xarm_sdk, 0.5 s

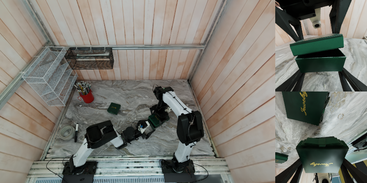R 272 -192 124, -21 18 -96, -85 -52 9, 84. L 246 -151 69, 50 -86 -9, -87 -49 -9, 79. Camera -116 -65 913, 63 0 -78, -1 -100 -1
right.set_servo_cartesian([272.4, -191.5, 124.4, 174.8, 14.9, -59.7])
right.set_gripper_position(765)
left.set_servo_cartesian([246.5, -150.9, 68.6, -135.9, -82.4, -104.4])
left.set_gripper_position(716)

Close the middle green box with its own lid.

right.set_servo_cartesian([257.7, -185.0, 124.1, 176.3, 14.0, -58.9])
right.set_gripper_position(737)
left.set_servo_cartesian([245.3, -151.4, 67.6, -137.3, -82.3, -103.4])
left.set_gripper_position(685)
